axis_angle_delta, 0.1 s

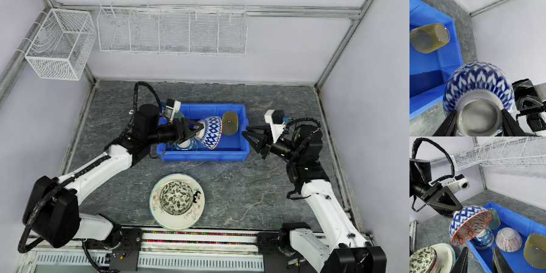R 293 -146 284, 51 85 -10, 82 -52 -25, 28. L 322 19 243, 37 -87 -33, -17 -41 90, 47. Camera -104 -15 930, 50 1 -86, 3 -100 1

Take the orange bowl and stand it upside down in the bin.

right position: 0.7 -2.5 -0.1; rotation: -0.13 0.48 -0.87 3.2; gripper: 2.9
left position: 0.6 -0.8 -1.6; rotation: 1.00 -0.07 0.05 11.8; gripper: 0.3
